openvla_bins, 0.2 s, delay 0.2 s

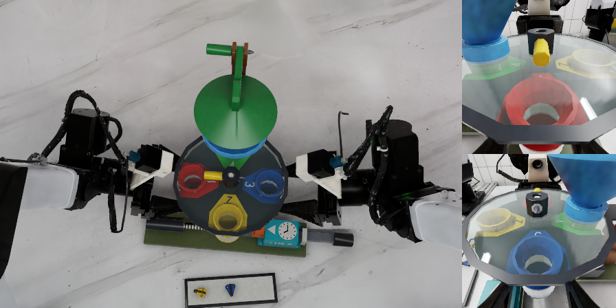R 84 57 811, -95 5 30, 8 -91 40, 54. L -68 55 833, 97 15 18, -7 91 -40, 62. Camera 853, 1 -41 -91

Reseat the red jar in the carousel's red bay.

128 128 128 128 128 128 152 128 128 128 128 128 128 0
